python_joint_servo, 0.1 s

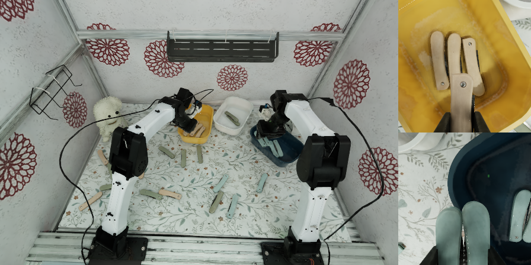R joints 1 120 108 -74 -11 -6, 432 -255 117, 13 19 -97, 16 -97 -16, 46. L joints -23 134 121 -53 3 13, 500 74 91, 34 -25 -91, -61 -79 -1, 22. Camera -102 6 792, 63 3 -77, 3 -100 -1
right.servo_j([0.020, 2.097, 1.879, -1.292, -0.198, -0.104])
right.gripper.move(0.046)
left.servo_j([-0.398, 2.345, 2.106, -0.933, 0.057, 0.220])
left.gripper.move(0.022)

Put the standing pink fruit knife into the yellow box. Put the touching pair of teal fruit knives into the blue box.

right.servo_j([-0.043, 2.224, 2.122, -1.386, -0.253, -0.127])
right.gripper.move(0.042)
left.servo_j([-0.418, 2.480, 2.350, -0.971, 0.046, 0.155])
left.gripper.move(0.018)
